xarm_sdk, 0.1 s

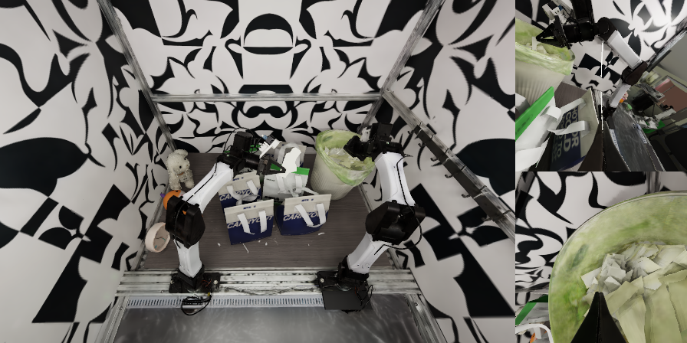R 494 -367 307, 74 14 -66, -31 -79 -53, 0. L 322 -46 356, -29 -95 -10, -80 18 58, 0. Camera -118 61 893, 63 -2 -78, -1 -100 1
right.set_servo_cartesian([494.4, -367.5, 307.4, -141.3, -32.5, -45.1])
right.set_gripper_position(1)
left.set_servo_cartesian([321.5, -45.8, 356.1, 99.7, -54.1, -24.7])
left.set_gripper_position(3)

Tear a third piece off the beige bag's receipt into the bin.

right.set_servo_cartesian([491.2, -372.1, 303.7, -143.5, -32.9, -43.9])
right.set_gripper_position(0)
left.set_servo_cartesian([324.3, -46.8, 355.1, 100.3, -53.8, -24.4])
left.set_gripper_position(0)
